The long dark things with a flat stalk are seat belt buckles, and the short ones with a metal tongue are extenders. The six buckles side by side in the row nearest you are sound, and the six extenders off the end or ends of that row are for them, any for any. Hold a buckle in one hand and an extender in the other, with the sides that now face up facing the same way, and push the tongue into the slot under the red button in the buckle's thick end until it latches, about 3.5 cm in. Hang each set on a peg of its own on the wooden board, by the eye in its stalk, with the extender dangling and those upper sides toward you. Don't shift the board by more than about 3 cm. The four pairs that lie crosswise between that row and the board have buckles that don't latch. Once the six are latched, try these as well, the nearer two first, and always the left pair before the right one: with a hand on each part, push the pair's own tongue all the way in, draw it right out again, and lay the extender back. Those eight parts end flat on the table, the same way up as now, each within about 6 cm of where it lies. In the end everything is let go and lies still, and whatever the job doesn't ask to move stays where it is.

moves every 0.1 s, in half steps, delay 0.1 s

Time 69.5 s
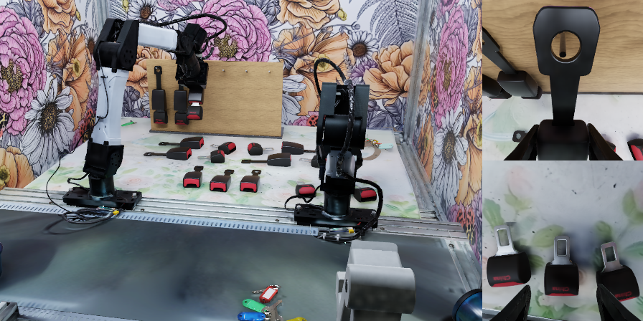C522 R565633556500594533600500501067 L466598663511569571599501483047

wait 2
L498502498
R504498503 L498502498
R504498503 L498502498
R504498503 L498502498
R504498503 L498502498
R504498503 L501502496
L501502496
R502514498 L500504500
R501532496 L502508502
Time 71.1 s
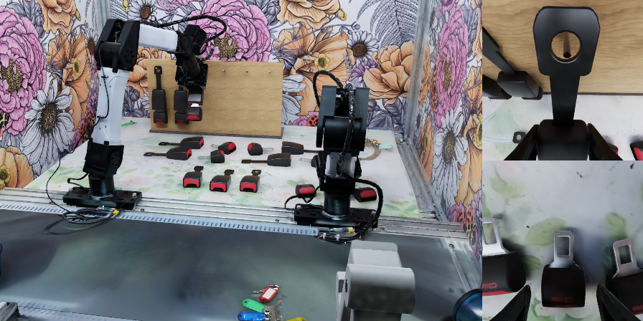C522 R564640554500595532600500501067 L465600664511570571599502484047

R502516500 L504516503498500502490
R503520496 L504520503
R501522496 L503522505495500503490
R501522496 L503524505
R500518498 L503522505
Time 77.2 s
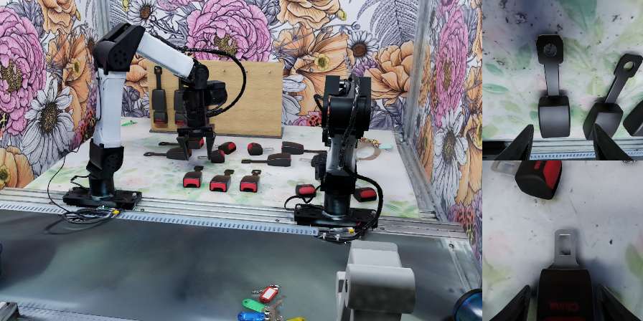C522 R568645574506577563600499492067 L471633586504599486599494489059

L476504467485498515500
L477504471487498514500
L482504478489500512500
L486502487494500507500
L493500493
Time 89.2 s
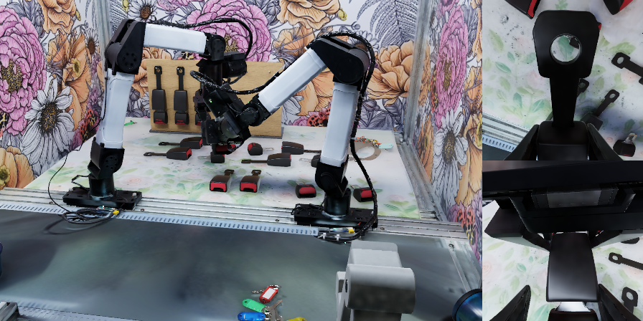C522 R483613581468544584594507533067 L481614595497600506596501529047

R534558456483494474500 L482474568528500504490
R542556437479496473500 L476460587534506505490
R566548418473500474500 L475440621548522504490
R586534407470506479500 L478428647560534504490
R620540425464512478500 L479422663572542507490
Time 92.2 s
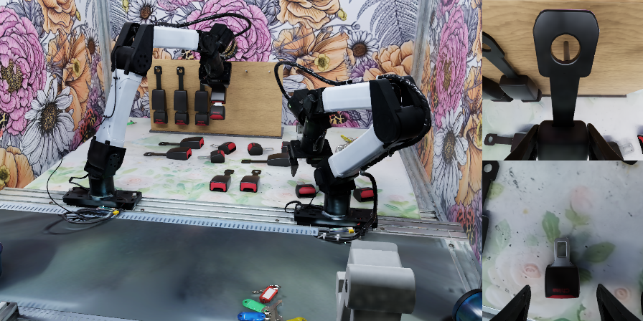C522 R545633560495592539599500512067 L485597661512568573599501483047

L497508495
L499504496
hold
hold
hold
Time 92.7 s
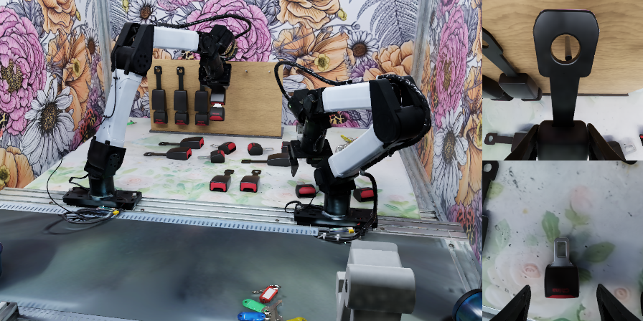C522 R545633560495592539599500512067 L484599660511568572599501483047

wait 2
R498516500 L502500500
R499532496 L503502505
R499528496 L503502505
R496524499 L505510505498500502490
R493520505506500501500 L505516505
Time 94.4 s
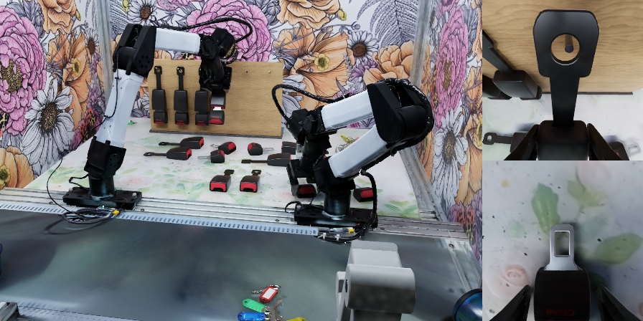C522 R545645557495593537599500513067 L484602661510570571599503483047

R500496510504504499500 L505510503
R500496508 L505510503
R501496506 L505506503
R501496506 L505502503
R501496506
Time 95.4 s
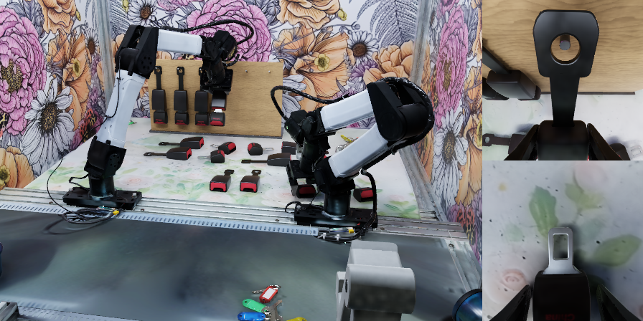C522 R546646557497592539599499511067 L485604662510571570599503483047

R498496502
R498496502
R500496502
R500496502
R500496502
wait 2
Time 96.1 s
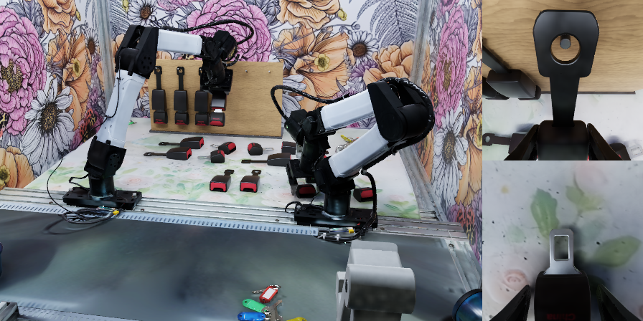C522 R545645558496592539599499511067 L485604662509571570599503483047

hold
hold
R500502498500498500460 L502500509
R500502498500498500460 L505500517500498498490
R500502498500498500460 L505504524513498497490
R500502498500498500460 L501514527521498496490
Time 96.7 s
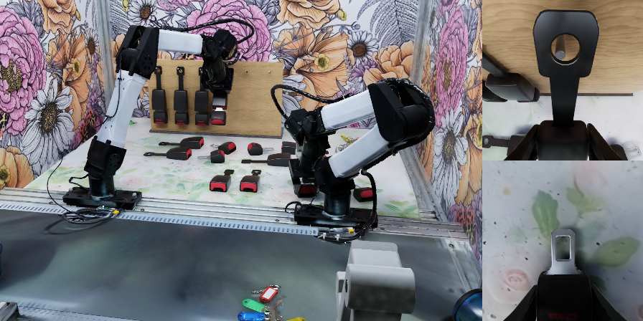C522 R545645558496592540599499511051 L486603663510570571599503483047

R501488515500504500460 L500522539540498494490
R502474529500510500490 L501516547557500493490
R505472564500522502490 L502508547565502493490
R507474593504530503490 L504506550567502493490
R505494595505528503490 L503502546560502496490
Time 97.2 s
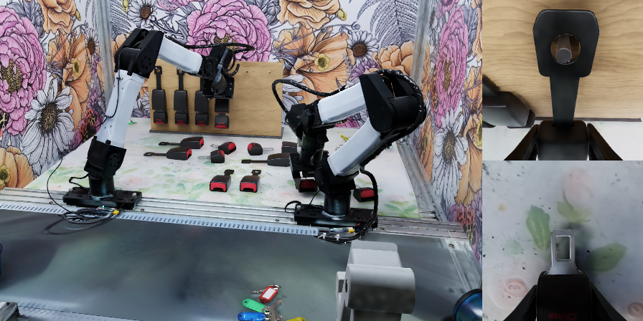C522 R547642562501593537600498504051 L487608670513549586599501484047

R498506587509522506490 L502500541554500495490
R493510562513514507490 L500498531539500498490
R493508544513510507490 L499496516525500499490
R492502529511506506490 L497494505514500501490
R496502518507506504490 L498496502510500500490
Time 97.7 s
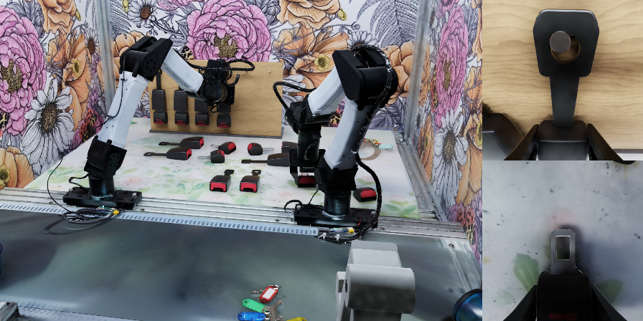C522 R548645573505593537600498494051 L488610676515527595599503484047

R500502510505506503490 L496496501508500500514
R501502506504506503490 L496498501508500500514
R501504504504504503490 L496498501506500499513
R501504504 L494508499
R502504502 L493518496
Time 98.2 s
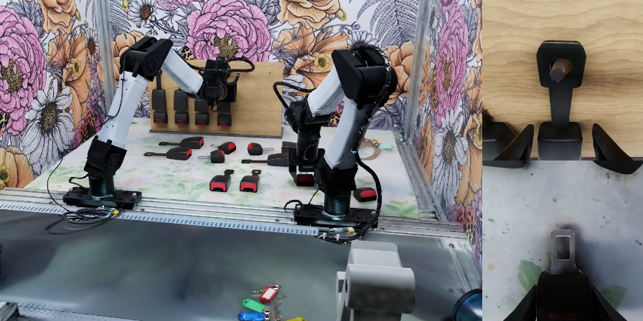C522 R547644574504592539600499493051 L489607677516521596599502484059

R502506498 L495518497495498505500
R501506496498502500518 L496514499
R501504496498502500518 L496510499
R500502498498500500516 L498510500
L498510500
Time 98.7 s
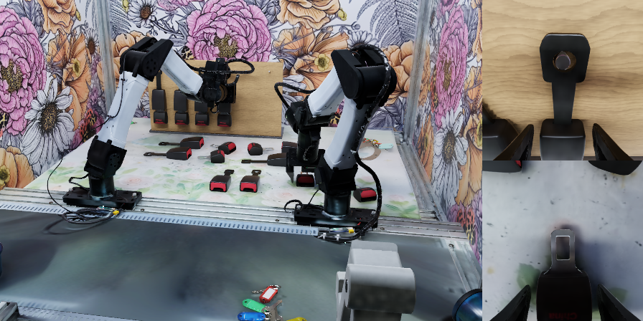C522 R547645575504592540600500491067 L488608676515521597599503484059

L498510500
L500508500
L496506471491500502500
L491504443485500503500
R501500496508500500500 L487504393471502504500
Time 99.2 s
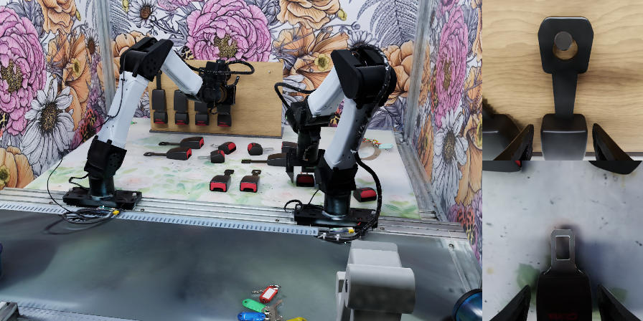C522 R547645575504592539600500491067 L487611675514526596599505485059

R499500496517500497500 L486482358461502500500
R499498496531500496500 L499478336451502500500
R497494504544500497500 L502498331440500502500
R498490510546502497500 L498540330427498509500
R502490513539504498500 L492568329417496516500
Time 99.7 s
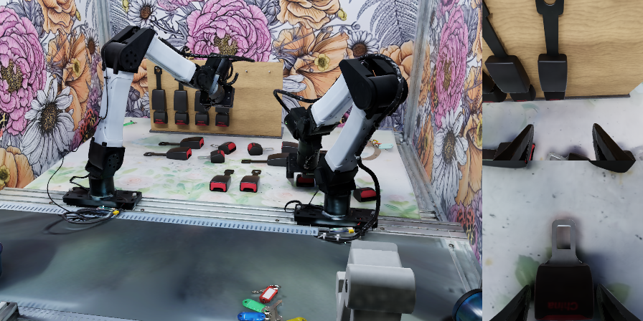C522 R547646572504586551600499493067 L486611649515550585598504480059

R502490513527506499500 L493566327413496515500
R504492511516506499500 L492554321414496513500
R504492511510506500500 L491550316414496513500
R502492509508504500500 L490552312411496514500
R500492508508502500500 L490556310411496516500
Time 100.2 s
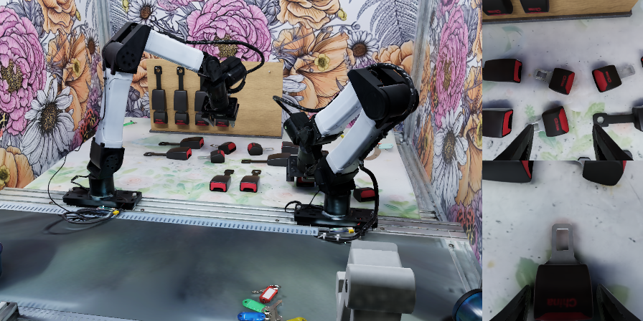C522 R547646572505579561600499492067 L488620620509585552597503477059

R499494506506502499500 L490560308409496518500
R499494506506502501500 L489564306408498522500
R499494506 L489560306408498522500
R499496504 L490546331419496518500
L489534355429494516500
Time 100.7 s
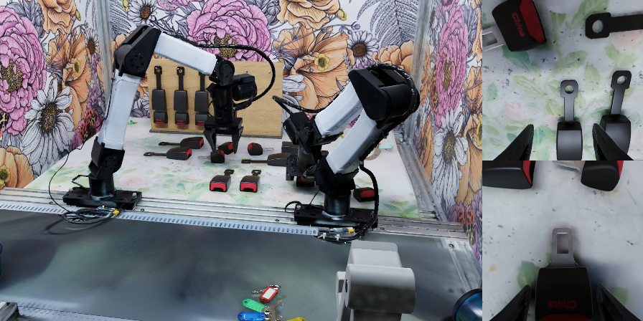C522 R547645573506578563600499491067 L490630593502600509597500475059

L488516401451494512500
L487506434467494510500
L485498456480496510500
L484496466486496509500
L482498470487496512500
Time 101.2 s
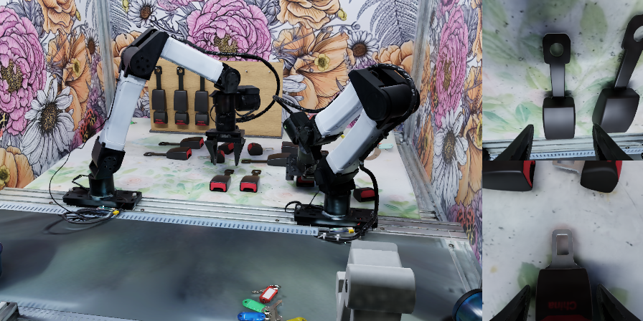C522 R547645573506577563600500491067 L491634579500599485597497476059

L483498472488496510500
L484498476490498510500
L489498483493498507500
L494500491
hold
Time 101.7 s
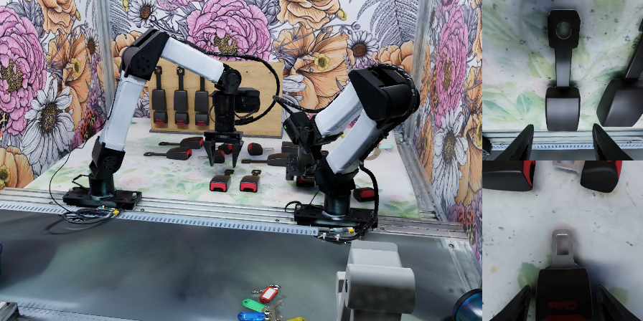C522 R547645573506577563600500491067 L489634575496598480597500477059

hold
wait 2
L502520502
L502536502
L504548503
L502542502
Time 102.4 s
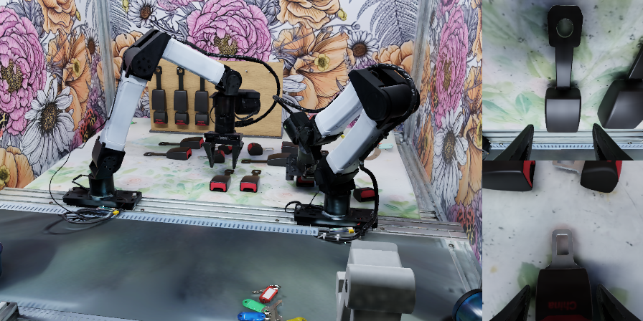C522 R547645573506577563600500491067 L489635575495598479598500478059

L503536505
L503530505
L502532502
L500532502
L502530502
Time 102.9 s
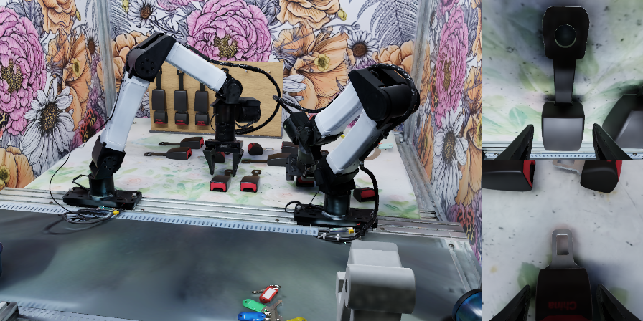C522 R547645573506577563600500491067 L489641575495598479598500478059

L502530502
L502528502
L498526502
L498518502
L498514502
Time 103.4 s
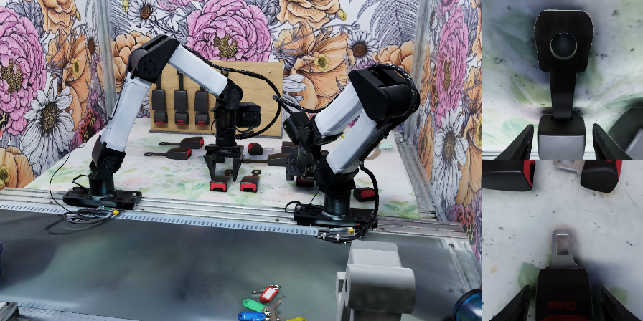C522 R547645573506577563600500491067 L489645575495598479598500478059

L498510502
L498510502
L496510501
L496510501
L496510501
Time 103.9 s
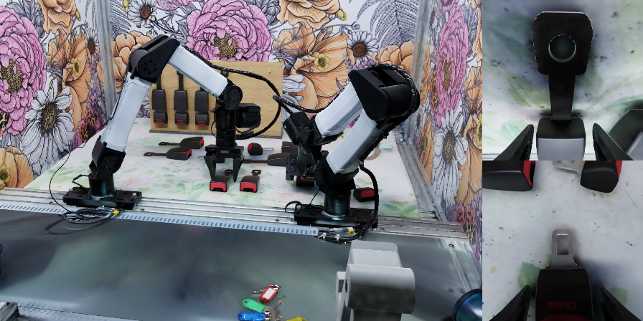C522 R547645573506577563600500491067 L489645575495598479598500478059

L498506502
hold
hold
hold
hold
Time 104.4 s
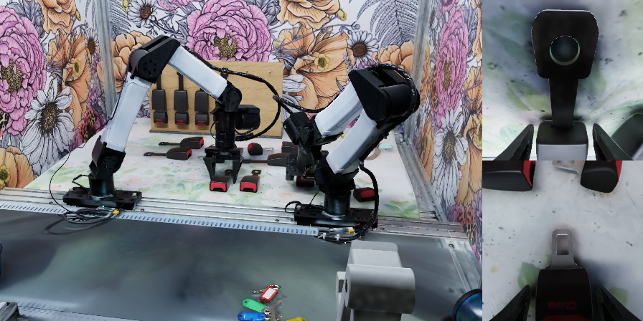C522 R547645573506577563600500491067 L489646575496598479598500478059

R500500498500500500460 L500500500502500500460
R500500498500500500460 L500500500502502500460
R500500500500500500460 L500500502502500500460
R500500500500500500460 L500498500500500500460
R500500500500500500460 L500498500500500500460
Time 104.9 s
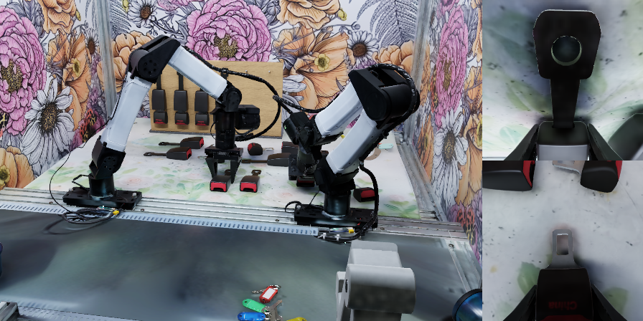C522 R547645573506577563600500491051 L489646575496598479598500478047

R500472500502496500490 L500472500504494501490
R500444500504494501490 L500446500510486500490
R490398500510488502490 L499400506518474502490
R479364502514482501490 L500356510525462499490
R440390486516476499490 L491336543531452496490
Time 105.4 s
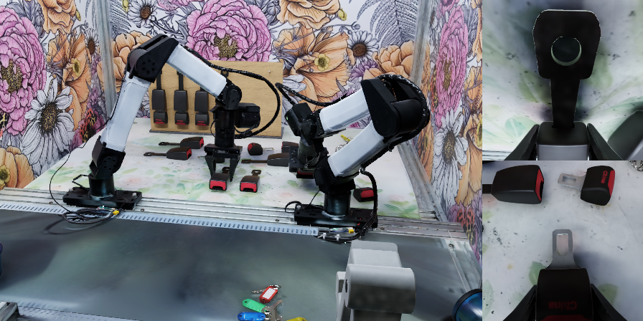C522 R547638573503576565600502493051 L488645575494598482598503482047

R403430468515472497490 L473344570537444497490
R378478459513474495490 L447378597536440503490
R382490468519488498490 L433404619536436505490
R378478485529498506490 L436422613534444505490
R366464497538498516490 L447426597532454503490
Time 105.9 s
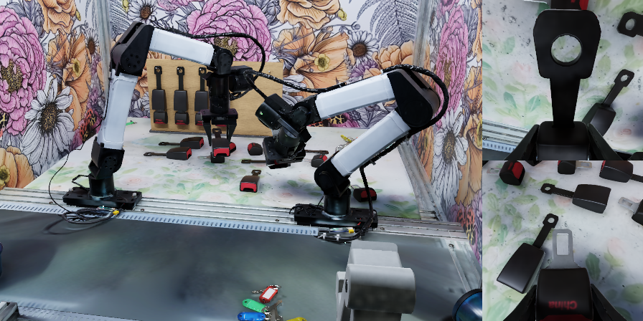C522 R523627565486571569597497523051 L485622590497600502599503516047

R352452516540496525490 L469436559523472499490
R343446531539494528490 L483446531517484495490
R358444544535494528490 L491456516511490494490
R376446546532492525490 L494460511509494494490
R419450536524496521490 L494460511509494494490
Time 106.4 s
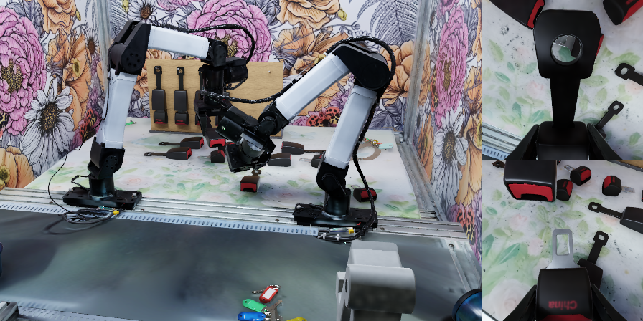C522 R500628564478562575595495532051 L481618599493599509595504529047

R454458527519498516490 L496460511509496494490
R476462519516502511490 L496464511509496494490
R487468516513504509490 L498476508507498495490
R491474514511504506490 L499492504
R493476515511506506490
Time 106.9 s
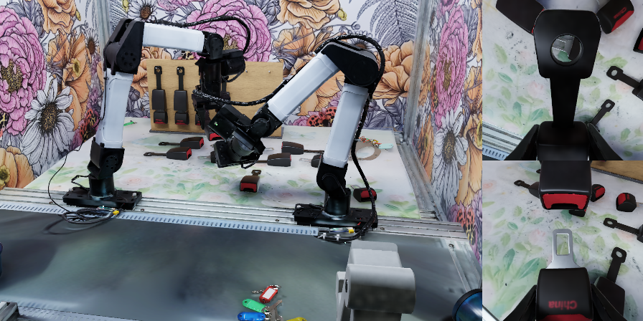C522 R491625567471555578593499536051 L480613600496599513595500531047

R491478513509504506490 L502504502
R492484509505504505490 L502504500
R497492505 L502504500
L502504500
R502504500 L502504500
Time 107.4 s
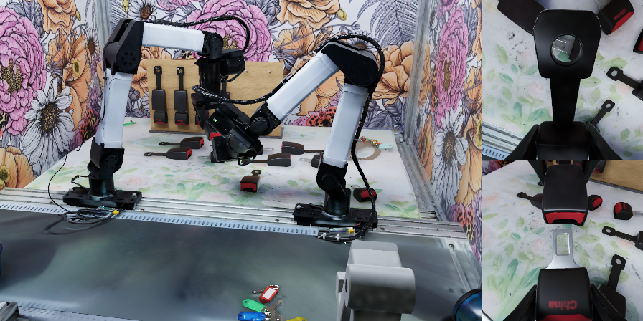C522 R489621568470551581594500534051 L480612600496599513595500532047

R502504500 L502504500
R502504500 L502504500
L502504500
L502504500
R499498506498502500490 L502504500
R495492513498506500490 L502504500
R492492519 L502504500
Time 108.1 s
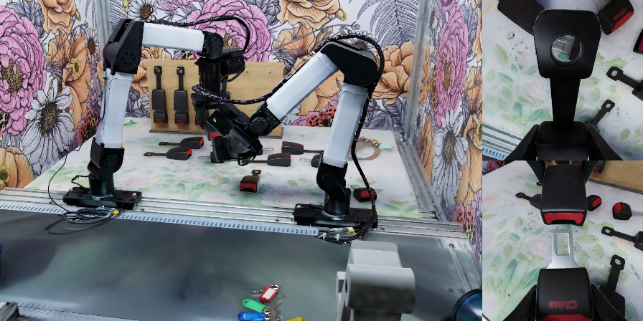C522 R489621569471551581594500533051 L480612600496599513595500532047

R492496519 L502504500
R497508516 L502504500
R495512513 L500504498
R493508515 L501504496
R489504516 L501504496
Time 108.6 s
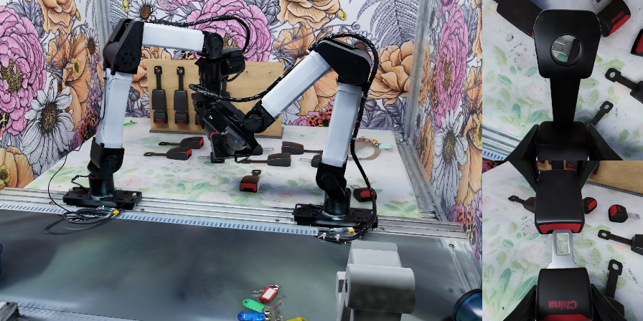C522 R489622573476551582596499529051 L480612601496599515595499532047

R485496515497494504490 L501504496
R483490515497494504490 L499502496
R481478521500496508490 L502502482492502500490
R478466528506500511490 L502506470486502499490
R481466523506500511490 L502506472486502499490
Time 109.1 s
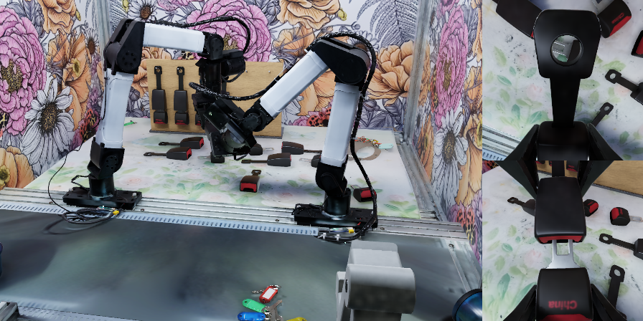C522 R488621576475552582595499530051 L480613601496599515595499532047

R482470519506500511490 L499506475487502502490
R487476512504500509490 L496504479491502502490
R488478508504500511490 L495504483493502503490
R488478508504500511490 L495504483493502503490
R488478508504500511490 L495504483493502503490
R488480508504500511490 L495504485493502503490
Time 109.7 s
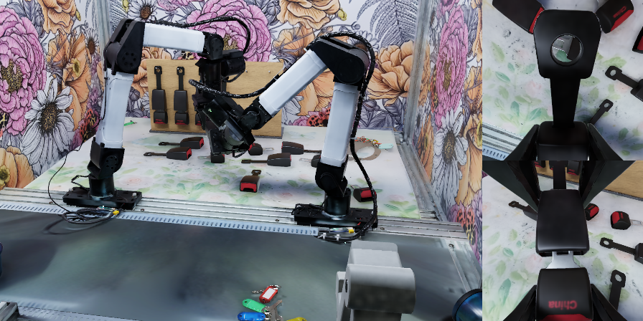C522 R487620578474551582595500530051 L481613600497599512595499532047

R491482506502500509490 L495504487495502503490
R491482506505502507490 L496504489
R493484507505502507490 L498504489
R494484507505502507490 L498504489
R495484505505502507490 L498504489
R495484505505502507490 L498504489
R495484505505502505490 L500504492
R495484505505502507490 L500504492
R495484505505502505490 L500502492
R495484505505502505490 L500502492
R495484505505502505490 L500502492
R495486505505502505490 L500502492
R495486505503502505490 L500502492
R497486505503502505490 L500502492
R495486505503502507490 L500502492
R495486505503502505490 L500502492
R495486505503502505490 L500502492
R497486505503502505490 L500502492
R497486505503502505490 L500502492
R497486505503502505490 L500502492
R495486505503502505490 L500504492
R497488505503502505490 L500504492
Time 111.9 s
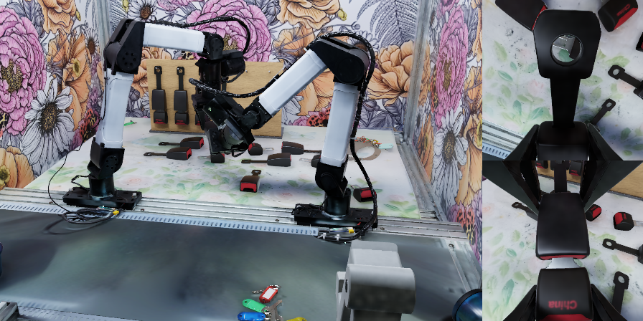C522 R486619578473551582595501531051 L480613599496599511595500532047

R497488505503502505490 L502504492
R497490504 L502506492
R497490504 L502506492
R497490504 L502506492
R497490504 L502506492
R497490504 L502506492
R497490504 L502506492
R497492504 L502506492
R499492504 L502508490
R497492504 L502508490
R499492504 L502508490
R499492504 L502508490494500501490
R499492504 L502508490494500501490
R499494504 L502508490494500501490
R500500500500500500490 L502506498498500502490
R502506500498500498490 L501504506500500502490
R503512496497498495490 L500502512504498501490
R505520495493496493490 L498500520508498502490
R505520495494496491517 L498502518506498501490
R505520495493496493517 L498502518506498501490
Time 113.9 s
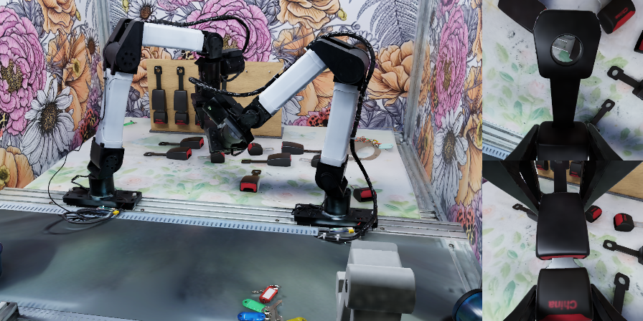C522 R486619578472550582595502531051 L480612600496599513595500532047

R506520493493496493516 L497502516506498501490
R515584464477484473500 L502494529511496498490
R521650445463474450500 L506488542515494495490
R520666443460472445500 L508488538515494495490
R535660417460474447500 L504474560522502494490
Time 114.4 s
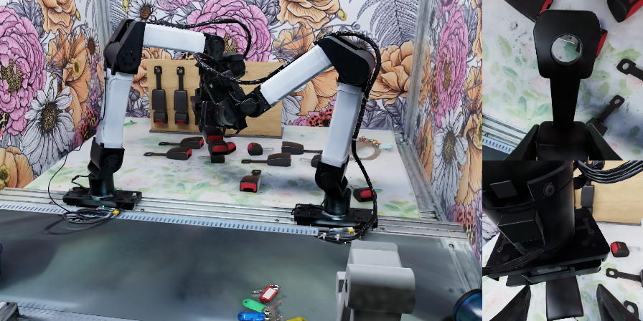C522 R484601585474532591596517522067 L479614597494599509595504530047

R546642393461474451500 L498460581529508496490
R589612384459478459500 L502446611543522499490
R632582394462484466500 L510440629555534501490
R676582426462490466500 L525440638563544503490
R692596448459492461500 L538440645569546504490
